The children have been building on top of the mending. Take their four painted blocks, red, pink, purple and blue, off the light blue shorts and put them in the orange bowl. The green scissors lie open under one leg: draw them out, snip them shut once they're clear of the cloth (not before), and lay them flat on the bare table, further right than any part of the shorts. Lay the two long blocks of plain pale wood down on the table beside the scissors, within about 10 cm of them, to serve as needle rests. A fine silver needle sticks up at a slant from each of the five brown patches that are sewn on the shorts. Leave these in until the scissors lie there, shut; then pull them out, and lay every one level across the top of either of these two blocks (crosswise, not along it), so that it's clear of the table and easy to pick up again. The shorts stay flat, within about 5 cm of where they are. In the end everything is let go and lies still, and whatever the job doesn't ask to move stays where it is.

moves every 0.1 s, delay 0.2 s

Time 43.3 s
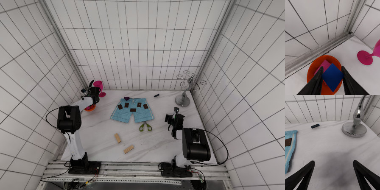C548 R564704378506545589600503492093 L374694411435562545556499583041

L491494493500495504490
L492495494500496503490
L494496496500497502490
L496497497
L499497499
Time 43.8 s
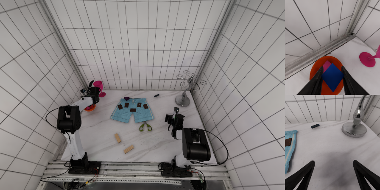C548 R564704378506545589600503492093 L372694410432560542554501584041

L500497500
L501497501
L501497501
L501497501
L501498501
L501498501
L501498501
L501498501
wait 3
L499510501
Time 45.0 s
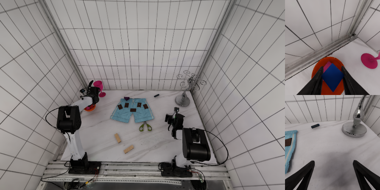C548 R564704378506545589600503492093 L372693410431560541552501585041

L496521502
L494531503
L492543502
L494544502497502500490
L498540501497502500490
L501529500497502500514
L501521501498502500511
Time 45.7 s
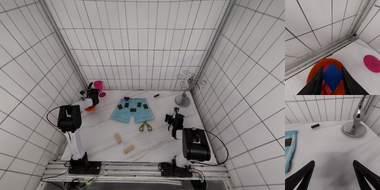C548 R564704378506545589600503492093 L369699411431558542551499586041

L501520499497502499510
L501521498496502499500
L501522497495502499500
L501522497495502499500
L504508495496502500500
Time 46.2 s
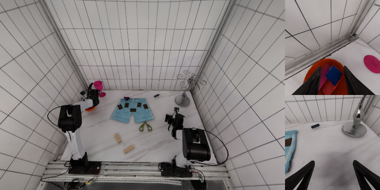C548 R564704378506545589600503492093 L369700412431557544552497585052

L506490495497501500500
L508470496
L511456496500501500500
L521453501502505499530
L534458505502510499530
